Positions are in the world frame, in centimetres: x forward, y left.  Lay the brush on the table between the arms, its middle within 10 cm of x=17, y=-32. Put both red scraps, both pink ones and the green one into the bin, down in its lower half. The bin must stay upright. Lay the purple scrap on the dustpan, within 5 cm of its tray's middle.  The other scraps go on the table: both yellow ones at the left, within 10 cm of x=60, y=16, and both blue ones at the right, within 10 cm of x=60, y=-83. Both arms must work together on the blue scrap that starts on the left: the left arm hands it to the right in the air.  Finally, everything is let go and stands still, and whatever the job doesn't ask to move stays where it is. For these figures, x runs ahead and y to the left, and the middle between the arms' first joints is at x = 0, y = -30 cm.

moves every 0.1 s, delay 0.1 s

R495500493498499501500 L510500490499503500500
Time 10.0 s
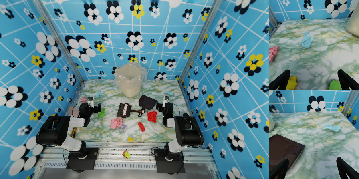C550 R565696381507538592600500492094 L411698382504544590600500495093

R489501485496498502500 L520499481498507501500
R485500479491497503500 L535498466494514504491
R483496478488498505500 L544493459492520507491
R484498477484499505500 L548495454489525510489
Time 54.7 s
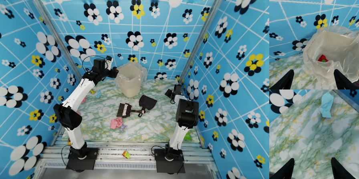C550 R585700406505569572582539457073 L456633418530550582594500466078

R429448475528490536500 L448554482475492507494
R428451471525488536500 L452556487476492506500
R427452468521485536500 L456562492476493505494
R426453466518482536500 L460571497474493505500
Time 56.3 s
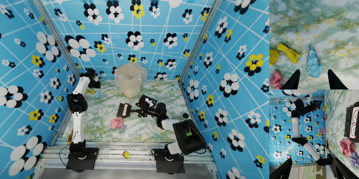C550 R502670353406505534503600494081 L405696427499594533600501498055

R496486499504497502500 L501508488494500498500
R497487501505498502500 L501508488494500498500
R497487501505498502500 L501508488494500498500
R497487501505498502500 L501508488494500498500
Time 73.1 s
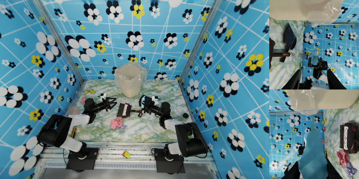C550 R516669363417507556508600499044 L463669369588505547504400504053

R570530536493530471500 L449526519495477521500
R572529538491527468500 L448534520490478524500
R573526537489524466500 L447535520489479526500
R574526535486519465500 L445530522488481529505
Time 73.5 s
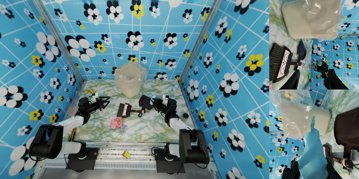C550 R538675374443528578531594489044 L448672374573521565521403507056

R574532533482516465500 L443527521487482530505
R574536529477512464500 L441527520485485532505
R573535525475509465500 L439530516483487532500
R573532524473504465500 L439534515479491533500
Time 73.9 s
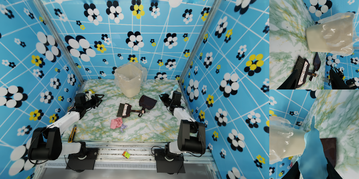C550 R561682388472553580556577469044 L431675382552543574545413519062

R573530522471500466500 L439539513476493533500
R571529518469496468500 L440540510473497532505
R568529513467494471500 L440538507472499531505
R561527508466491475500 L440536505471503530505
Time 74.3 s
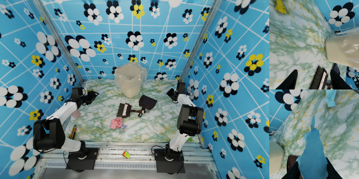C550 R584689401496576565575545452044 L414681389530567568567434536066

R555526504466490479500 L441535502470505528500
R547527501468490483500 L443534500468508526500
R541529499470490487500 L444533497467510524500
R531535501475492491500 L447532495466511521505
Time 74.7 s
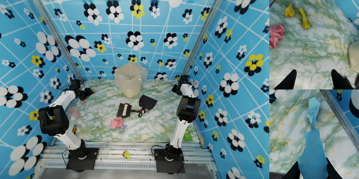C550 R602695411510588546586515451044 L397686397511586551582464544069

R523539503478493495500 L450531491466511518505
R513540498483495498500 L451531489469509514505
R507537494487497500500 L451531488472506510500
R503530487490499501500 L458528486477502506500
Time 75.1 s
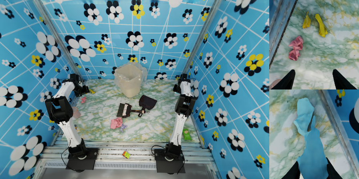C550 R610706417514593534590502456044 L383690403499595531591488540075

R503521490493500501500 L465525486481500504500
R503517492495500501500 L480520483485499502500
R503518493496501502500 L490516484488499500500
R503517493496501502500 L495514485490499500500
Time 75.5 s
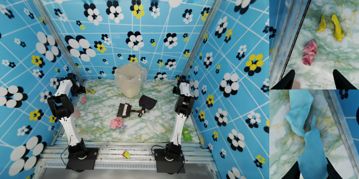C550 R610712417514594530590500457044 L373694403494598521592497540075

R502515491495501502500 L496513488492499500500
R502513490495501502530 L495514489492499500500
R502512490495501502530 L495514489492499500500
R502511490495501502518 L496512491493499499500
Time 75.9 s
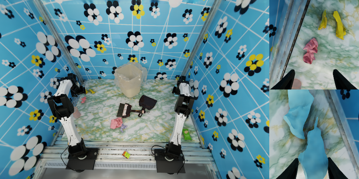C550 R610713417515594531590500457064 L373694402494598518592498539075

R501511489495501502500 L496509493495499500500
R501510490495501502500 L498503495
R500507491496501502500
R499504493497500502500
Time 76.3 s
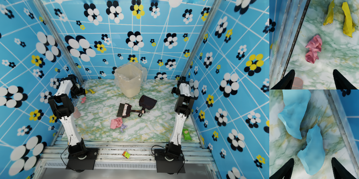C550 R611715416514595529590500457074 L372697400494599513592500540075

R498501496
R498499498
R498499500
R499499501
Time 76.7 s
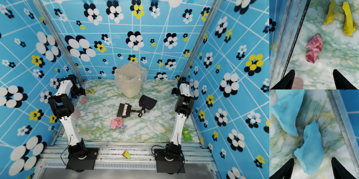C550 R611716415513595527590500456074 L372697400494599512592500540075

R499498501
R499498501
R500498501
hold
R500498501
R500498501
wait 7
L498513503501498500500
L496526506501496500500
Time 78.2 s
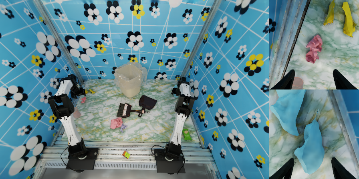C550 R611716414513596526590500457074 L372697400494599513592500540075

L495539508500496499500
L494545511501496500500
L494546511500497500500
L495547506498497499500
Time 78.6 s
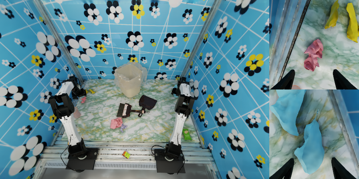C550 R611716414513596526590500457074 L371704402493599515591500542075

L495538505
L496530504
L497525500
L498524497
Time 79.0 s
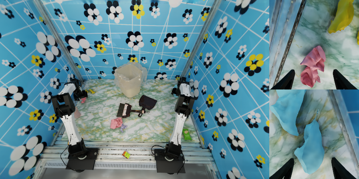C550 R611716414513596526590500457074 L371712404493599515591500542075

L499523495497498499495
L498518496497498499495
L498516497498498499494
L498515497498498499494
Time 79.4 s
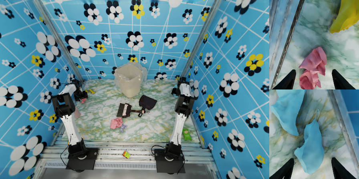C550 R611716414513596526590500457074 L371714403493599515591500542071

L498515497497498499494
L498513497497498499494
L498512497497498499494
L498509498498499499494
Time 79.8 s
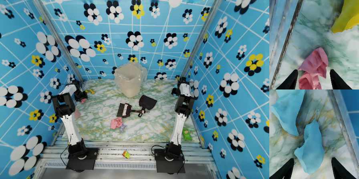C550 R611716414513596526590500457074 L371716403494599514590500543062

L498503500499499500494
L499501500500500500494
L500501501500500500494
L500501500500500500494
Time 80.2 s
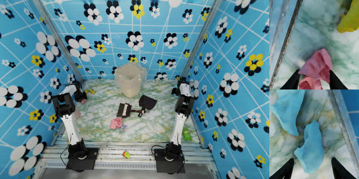C550 R611716414513596526590500457074 L370717402494599513590500544055

L500501500500500500494
L500501500500500500494
L500501500500500500494
L500501500500500500494
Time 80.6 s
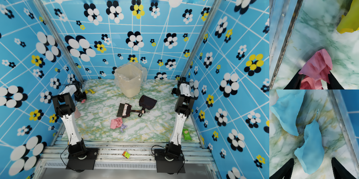C550 R611716415513596526590500457074 L370717403494599513590500544046

L501501500500500500494
L501501500500500500494
L500501499500500500494
L501501499500500500494
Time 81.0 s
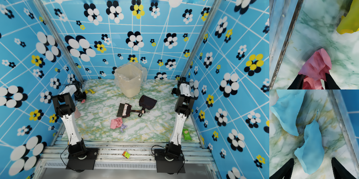C550 R611716415513596527590500457074 L370717403494599513590500544038

L501501499499500500494
L501501499499500500495
L501501499499500500495
L501488498499501500507
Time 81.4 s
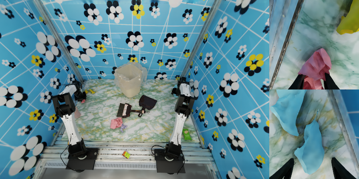C550 R611716415513596527590500457074 L370717403494599513590500544037

L502475496
L502475496
L501478499
L501481500
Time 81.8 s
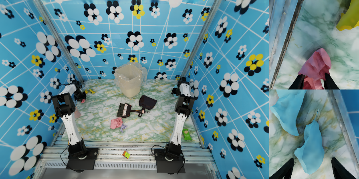C550 R611716415513596527590500457074 L370716402494599511590500544036

L500482502
L500481503503500501500
L499481504504501501500
L499483504503501501500
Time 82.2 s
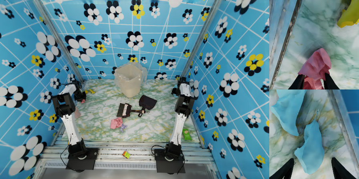C550 R611716415513596527590500457074 L371715401495599510590500544036

L499484503503500501500
L500485503503500501500
L500488502
L500494501
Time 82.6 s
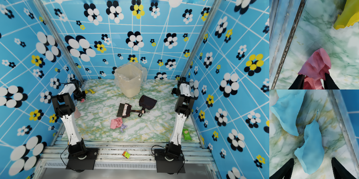C550 R611716415513596527590500457074 L370712402494599512590500544036

hold
L500503500
L501503500
L501503500
L500503500
L500503500
L500503500
L500503500
L500503500
L500503500
L500502500
L500502500
L500502500
L500502500
R499486498 L503488498501501500500
R498472495 L507473496
R492455481 L521452495505505501500
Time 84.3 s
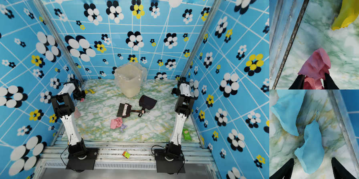C550 R611715414513596526590500457074 L370710402494599512590500544036

R487441468 L534431495510508503500
R485450461 L550419497516513504500
R485467463 L561422496519517505500
R490494476497500500500 L563435496520518504500
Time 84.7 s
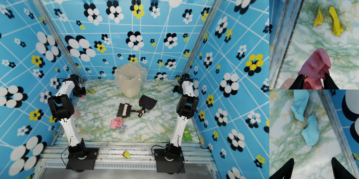C550 R608699408514595529590500457074 L377695401493598520592499539036

R494514487495500501500 L561445500521518504500
R497519497495500501500 L559446504522518503500
R498517499496500501500 L559442506524518502500
R498516499496500501500 L560439506526519501500
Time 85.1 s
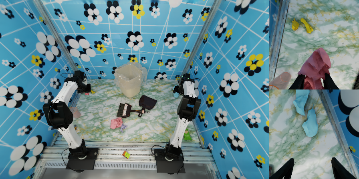C550 R606693402514595530590500457074 L398675399495592539598497520036

R498516499496500501500 L561437506526519500500
R498516499497500501500 L561437506526519500500
R499516499497500501500 L562436507527519499500
R499514499497500501500 L563435507527519498500
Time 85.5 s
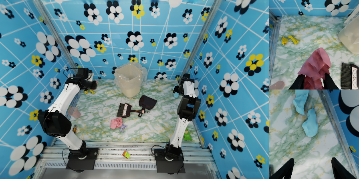C550 R606694402514595529590500457074 L419655399505579561600496498036

R500510499 L563432507528518497500
R500505499 L566433513529518495500
L569430520530518494500
R500498499 L566437528530516493500
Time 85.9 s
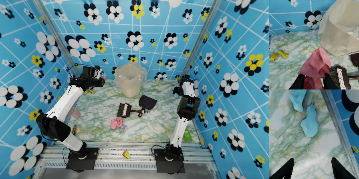C550 R606698402513596527590500457074 L437644399517568572598496481035

R500498499 L562446534528514493500
R500498499 L558466542525512493500
R500497500 L557478546523510494500
R500497500 L556480547523509493500
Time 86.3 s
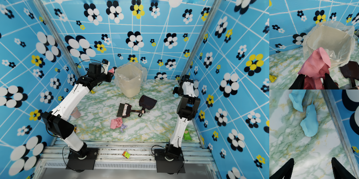C550 R606698402513596526590500457074 L457631407532548581594496465035

R500497500 L555475547524509492500
R500497500 L553473546523508492500
R500497500 L551474545521507493500
R500497500 L546485541516506495500
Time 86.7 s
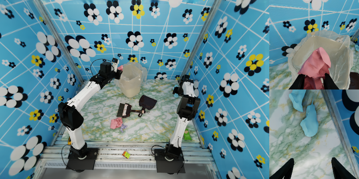C550 R606698402513596526590500457074 L473633421540537584591497458035

R500497500 L541497536511505496500
R500497500 L531509529504504499500
R500497500 L524516525499503502500
R500497500 L518519519496502503500
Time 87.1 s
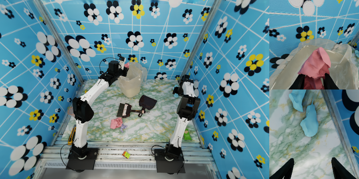C550 R606698402513596526590500457074 L484637433543532584589498455035

R500497500 L515524514494502504500
R500497500 L512520506495502504500
R500497500 L509514502497502502500
R500497500 L508507499500503501540
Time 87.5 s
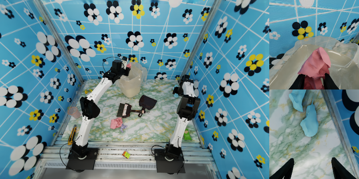C550 R606698402513596526590500457074 L487642437542538582589498455035

R500497500 L508499500502503500540
R500498500 L508498501503502499529
R500498500 L507497501503502499507
R500498500 L507497501503502499500
